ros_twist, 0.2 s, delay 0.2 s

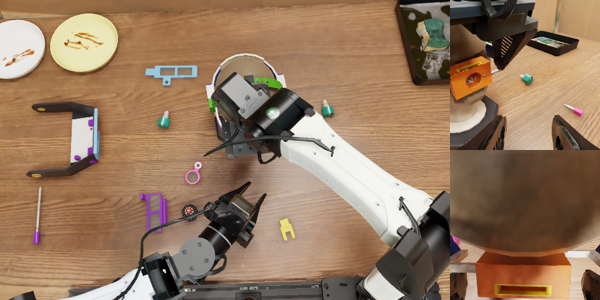R 307 -15 169, 27 4 -96, 10 -99 -2, 81. L 193 -6 177, 76 -64 -11, -65 -76 0, 34. Camera 36 34 888, 33 1 -94, -3 -100 -3

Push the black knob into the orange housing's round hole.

right_twist: {linear: {x: -0.024, y: -0.044, z: 0.130}, angular: {x: 0.04, y: 0.07, z: 0.12}}
right_gripper: {position: 0.082}
left_twist: {linear: {x: 0.000, y: 0.000, z: 0.000}, angular: {x: 0.00, y: 0.00, z: 0.00}}
left_gripper: {position: 0.035}
